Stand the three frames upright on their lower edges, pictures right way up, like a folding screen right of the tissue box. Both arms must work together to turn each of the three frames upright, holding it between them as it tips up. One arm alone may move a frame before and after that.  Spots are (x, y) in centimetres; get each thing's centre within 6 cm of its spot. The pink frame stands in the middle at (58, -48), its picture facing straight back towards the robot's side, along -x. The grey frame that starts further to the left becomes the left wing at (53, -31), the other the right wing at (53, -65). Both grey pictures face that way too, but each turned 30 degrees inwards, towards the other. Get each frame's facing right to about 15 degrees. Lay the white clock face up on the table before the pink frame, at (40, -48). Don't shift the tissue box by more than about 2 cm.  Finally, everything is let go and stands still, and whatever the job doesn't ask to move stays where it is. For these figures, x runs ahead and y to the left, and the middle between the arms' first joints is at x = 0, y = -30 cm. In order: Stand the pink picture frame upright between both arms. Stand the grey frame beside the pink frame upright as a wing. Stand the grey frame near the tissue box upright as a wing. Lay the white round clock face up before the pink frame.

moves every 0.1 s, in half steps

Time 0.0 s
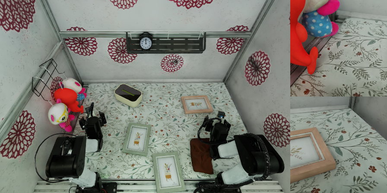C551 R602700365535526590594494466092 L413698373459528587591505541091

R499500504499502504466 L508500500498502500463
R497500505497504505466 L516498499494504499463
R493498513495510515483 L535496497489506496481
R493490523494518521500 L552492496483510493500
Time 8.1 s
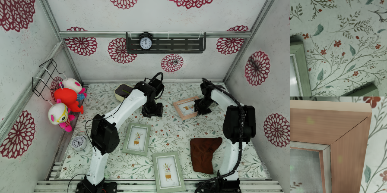C551 R579712379486598512535516408025 L510685358527596504595474482055

R416464442509428504490
R417462446511428504490
R417460448513428507490
R415458448515428507490
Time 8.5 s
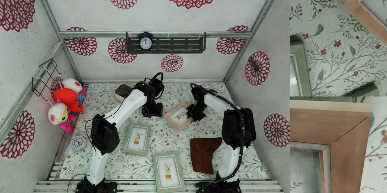C551 R566712368483598504565514425025 L510685358527596504595474482055

R415460448513428509490
R413464446513428509490
R411464445510428510490
R421466447508436510490
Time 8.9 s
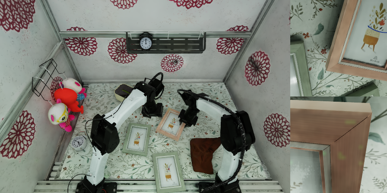C551 R552711359481598498587516453025 L510685358527596504595474482055

R430466453508444510490
R448466465508458510490
R462468474508468510490
R478468487506482509490
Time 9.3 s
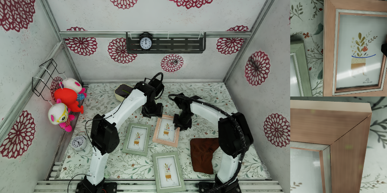C551 R544711353481598494595516473025 L510685358527596503595474482055

R486468497506490509490
R489468502506494509490
R491468502506496509490
R489468502506496509490
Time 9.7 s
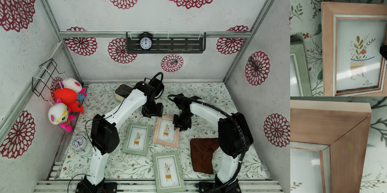C551 R544711353481598494595517475025 L510685358527596504595474482055

R489468502506496509490
R491470502507498507490
R493478503505498505490
R495488503
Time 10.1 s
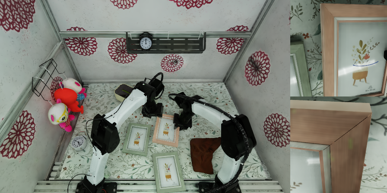C551 R543708353478598496595520477025 L510686358527596503595474482055

R497496504
R497498505
R499498506
R499498506
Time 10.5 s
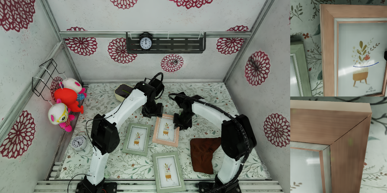C551 R543707353478597496595521477025 L510686358527596503595474482055

R499500506
R499500504
hold
hold
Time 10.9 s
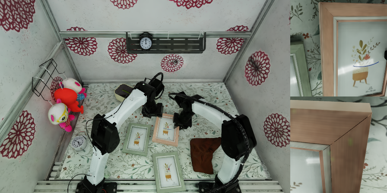C551 R542707353478597496595521477025 L510686358527596503595474482055

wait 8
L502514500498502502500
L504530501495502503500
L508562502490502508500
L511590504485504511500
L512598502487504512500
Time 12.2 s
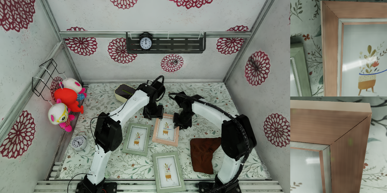C551 R542707353478597496595521477025 L511694359523597498596477483055

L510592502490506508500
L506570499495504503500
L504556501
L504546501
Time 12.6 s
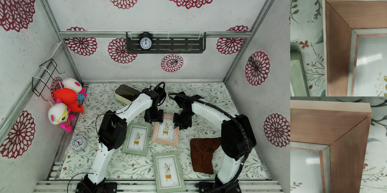C551 R542707353478597496595521477025 L511705359520598495596479483055

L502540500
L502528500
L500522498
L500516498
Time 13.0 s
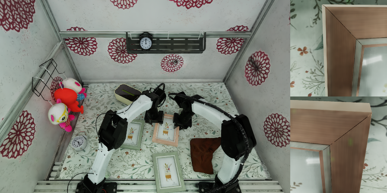C551 R542707353478597496595521477025 L512707359521598496596479483055

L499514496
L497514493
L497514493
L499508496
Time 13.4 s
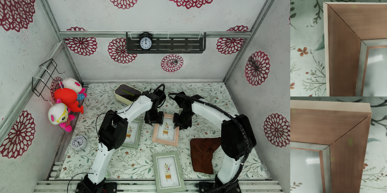C551 R542707353478597496595521477025 L512709359520598495596479482055

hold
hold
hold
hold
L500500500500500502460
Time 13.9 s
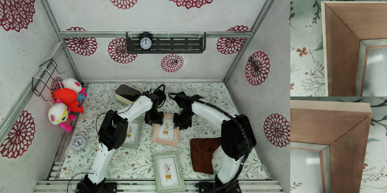C551 R542707353478597496595521477025 L512709359521598495596479482046

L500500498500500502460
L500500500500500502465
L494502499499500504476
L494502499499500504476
